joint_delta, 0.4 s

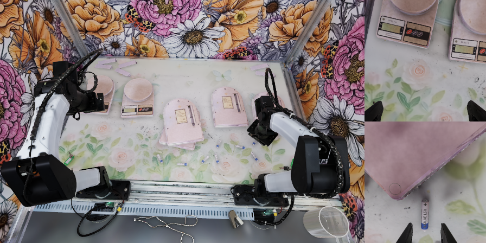R joints 2 79 40 -43 9 43, 234 -323 44, 15 -16 -98, -67 -74 2, 31. L joints 12 69 64 -60 0 1, 266 362 194, 40 8 -91, 20 -98 0, 92. Camera -167 -12 842, 51 2 -86, 4 -100 0

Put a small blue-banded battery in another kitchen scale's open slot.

R501549472575501512499 L500500500499500500501
